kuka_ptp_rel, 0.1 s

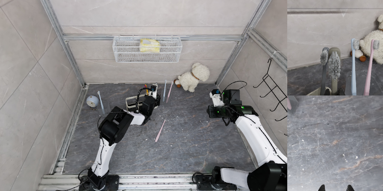R joints -3 72 63 -47 -5 -7, 326 -308 211, 57 5 -82, 9 -100 0, 26. L joints -37 125 70 49 -16 -3, 512 -11 164, 94 -34 -10, -34 -94 4, 6. Camera -122 86 885, 64 -1 -77, -1 -100 1

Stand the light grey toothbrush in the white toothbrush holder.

R: GRIP(26.0)
L: PTP_REL {A1 0.00, A2 -0.04, A3 -0.02, A4 0.07, A5 -0.01, A6 0.07}
L: GRIP(0.0)
